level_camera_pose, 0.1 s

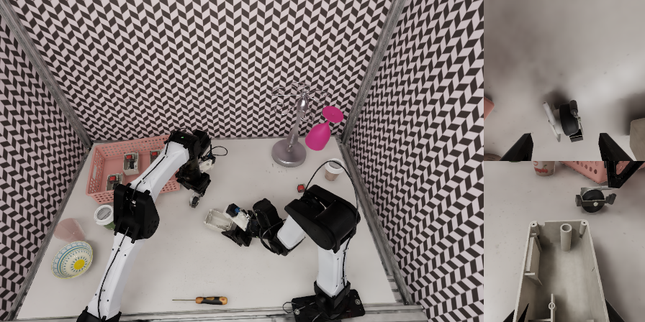R -46 852 431, -82 47 33, 37 -1 93, 56. L -167 806 549, -1 100 -1, 85 0 -53, 54. Camera 874, 0 76 65, 100 0 0
R488713358418547533537499593056 L458702387499600499585500447054

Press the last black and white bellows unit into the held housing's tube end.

R488713358418547533537499593015 L457701384497600496585501448054
